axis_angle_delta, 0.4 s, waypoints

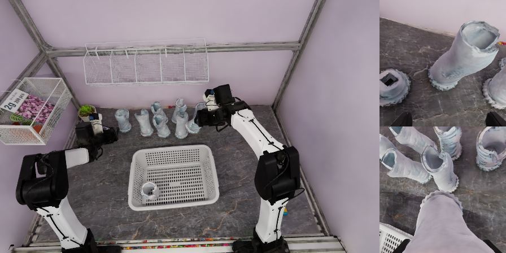R 470 -119 212, 48 45 -75, 30 -89 -34, 61. L 511 322 107, 87 -16 -47, -4 -96 26, 67. Camera -116 -50 876, 64 -1 -77, -3 -100 -1

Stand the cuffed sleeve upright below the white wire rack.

right position: 3.8 -3.4 -4.4; rotation: -1.00 0.07 -0.01 17.7; gripper: 2.0
left position: 0.2 6.5 -3.3; rotation: 0.98 0.20 -0.03 16.4; gripper: 6.6
